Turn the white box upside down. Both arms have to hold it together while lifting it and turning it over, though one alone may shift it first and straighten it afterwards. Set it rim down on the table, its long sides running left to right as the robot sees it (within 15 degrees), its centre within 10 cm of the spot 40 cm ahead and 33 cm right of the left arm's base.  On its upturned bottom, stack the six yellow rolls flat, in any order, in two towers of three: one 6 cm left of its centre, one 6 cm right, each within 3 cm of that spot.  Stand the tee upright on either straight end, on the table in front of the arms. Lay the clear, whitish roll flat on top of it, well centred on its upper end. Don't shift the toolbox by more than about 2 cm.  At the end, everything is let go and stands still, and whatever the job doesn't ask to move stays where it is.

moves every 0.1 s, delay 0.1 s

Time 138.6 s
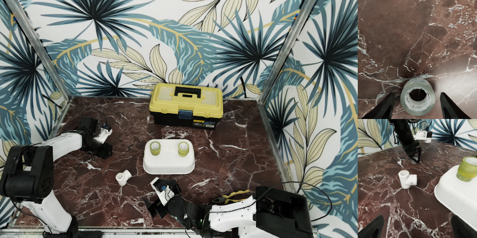C551 R480695321429534562567502575089 L417717374512594531594500466065

R514518495497502494500 L500502499
R509512497498502496500
R509511498498501496500
R509512498498501496500
R509512498498501496500
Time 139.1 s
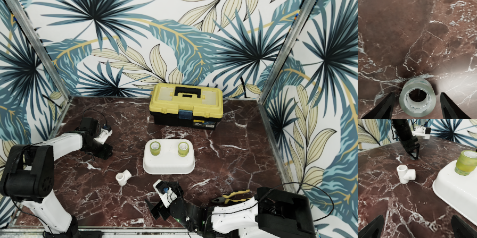C551 R482697320430536562567501574089 L417718374511595531594500466065

R507511498498501496500
R505507499499501497500
R502503499
hold
hold
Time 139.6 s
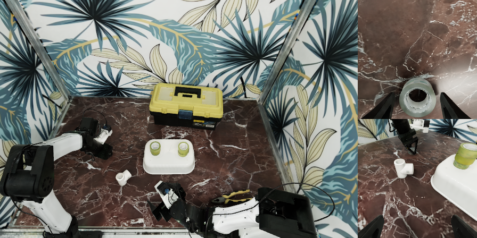C551 R484700320432539562568500574089 L417718374511595530594500466065

hold
hold
L500500500500501500492
L500500500500501500492
L500500499500501500484
L501499500500501500484
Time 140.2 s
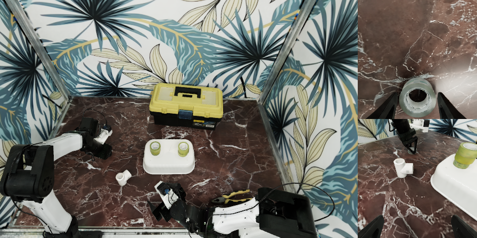C551 R484700320433539563568499573089 L417718374511595530594500466058

L501499500500501500484
L500500500500500500484
L500500500500500500484
L500500500500500500492
L500500500500500500492
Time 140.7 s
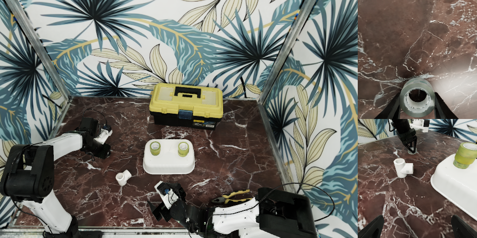C551 R484700320433539563568499573089 L417718374511595530594500466045

L500500497498500500492
L500500494
L500490490496500500490
L500481487494500500490
L506466474494502500490
L513452464496504500490
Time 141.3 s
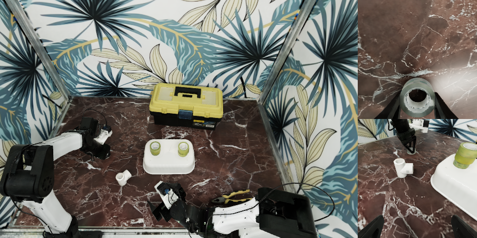C551 R484700320433539563568499573089 L416717371511596526594498466045

L524444449499506500490
L532446436500507500490
L537460427500508500490
L537471425500507500490
L532484434500506500490
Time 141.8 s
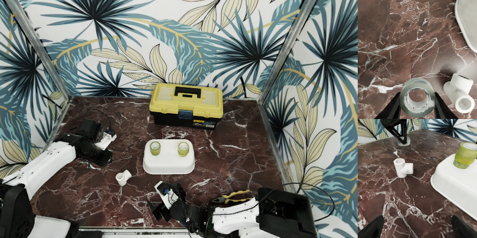C551 R484700320433539563568499573089 L429697352515595528589499454045

L527492443500504500490
L515504460
L506512473499496501490
L499510487500494501490
L497503496501495500490
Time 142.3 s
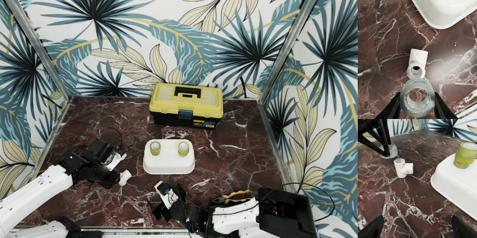C551 R484700320433539563568499573089 L440697333518595525584498445045

L500496503503496499490
L500494504504497499490
L500494504504497499490
L501494504504498499490
L501495503503499499490
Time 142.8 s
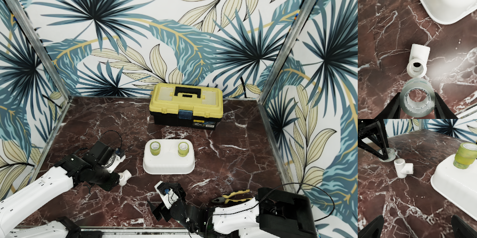C551 R484700320433539563568499573089 L439698332516595525586499448045

L501497502
hold
hold
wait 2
L507500511501500499490
L513501521
